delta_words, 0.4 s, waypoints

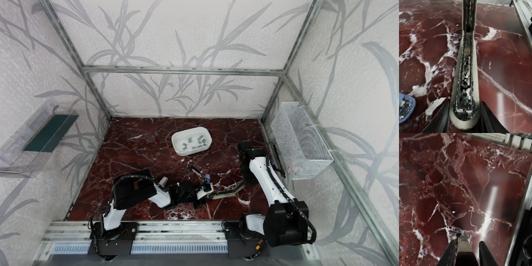R 275 768 328, 32 95 2, 22 -5 -97, 27. L 74 888 290, 86 48 19, 23 -3 -97, 38. Camera 901, 2 78 63, 100 -3 0

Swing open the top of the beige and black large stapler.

R right 13 down 3 away 9 tipaway 3 cw 2 tipright 5 open 25 L left 8 down 7 near 2 tipaway 1 tipleft 2 open 19
